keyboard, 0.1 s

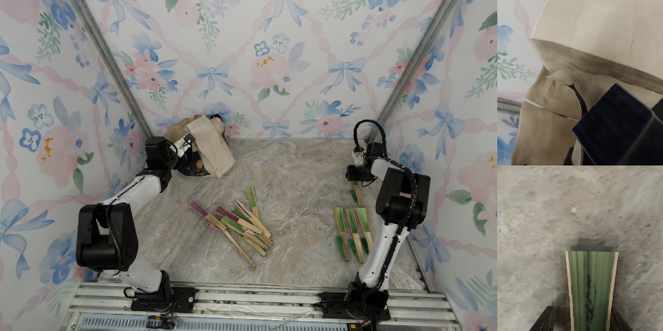R 456 836 592, 2 88 47, 100 0 -5, 42. L -306 635 605, -3 39 92, 61 74 -29, 6. Camera 850, -2 78 62, 100 3 0

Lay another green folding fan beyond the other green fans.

R> a1 f1 x1 L> x6
